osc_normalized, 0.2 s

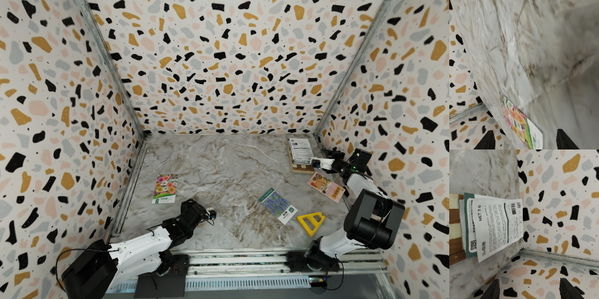R 419 -427 194, 88 21 -44, 46 -6 89, 50. L 227 211 70, 80 4 -60, -61 4 -80, 50. Camera -132 77 902, 64 -3 -76, -3 -100 2

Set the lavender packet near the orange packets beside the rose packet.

[0.000, 0.000, 0.000, 0.000, 0.000, 0.000, -0.05, 0.020, -0.371, -0.035, -0.001, -0.053, -0.348, -0.06]
